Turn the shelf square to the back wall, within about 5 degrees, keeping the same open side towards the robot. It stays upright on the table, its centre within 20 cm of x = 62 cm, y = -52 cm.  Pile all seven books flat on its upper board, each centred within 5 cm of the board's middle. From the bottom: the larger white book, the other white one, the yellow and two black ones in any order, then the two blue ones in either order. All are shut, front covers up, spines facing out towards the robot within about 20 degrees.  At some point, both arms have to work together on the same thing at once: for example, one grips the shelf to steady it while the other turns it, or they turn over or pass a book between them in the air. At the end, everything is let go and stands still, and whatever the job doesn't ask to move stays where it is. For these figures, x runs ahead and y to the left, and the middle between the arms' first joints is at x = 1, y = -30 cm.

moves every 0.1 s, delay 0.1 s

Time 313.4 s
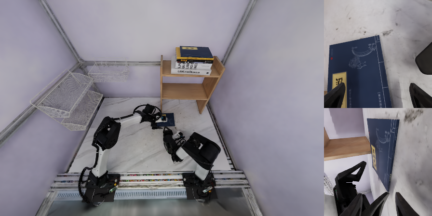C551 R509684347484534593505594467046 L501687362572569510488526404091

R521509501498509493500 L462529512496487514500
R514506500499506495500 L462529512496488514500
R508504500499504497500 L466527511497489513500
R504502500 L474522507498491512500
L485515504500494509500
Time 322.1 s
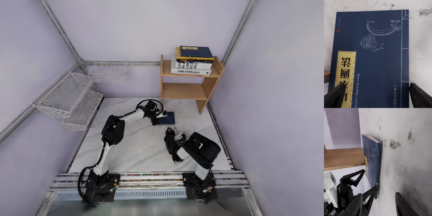C551 R515687347495537593508593464046 L497691374558579517505518402091

L502488504503500498500
L503495502
L502503500
L501508499
L500509499
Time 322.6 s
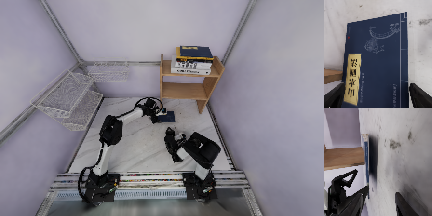C551 R515687347495537593508593464046 L497685376560577520506521402091

L500508499
L500508499
L500508499
L500508499
L500508499
L500508499
R490496507502492501500 L500508499
R481491513504484503500 L500508499
R485493525504483502500 L500508499
R489495533504483502500 L500508499
R496499540502490501500 L500508499
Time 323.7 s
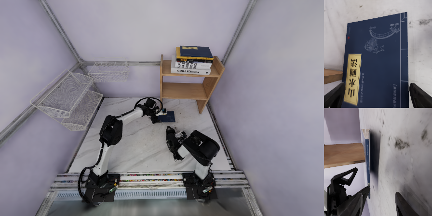C551 R515688351487537592509593464046 L497685376560577520506522403091

R500501541501494500500 L500508499
R497501538500498499500 L500508499
R497504535499500498500 L500508499
R494504531 L500508499
R495503529499500498500 L500508499
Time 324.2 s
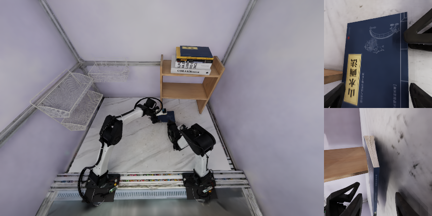C551 R517689367485536592508593465046 L497685376561577520506522403091

R496499525501500499500 L500508499
R496496522503500500500 L500508499
R496496514 L500508499
R496497509 L500508499
R496497505 L500508499
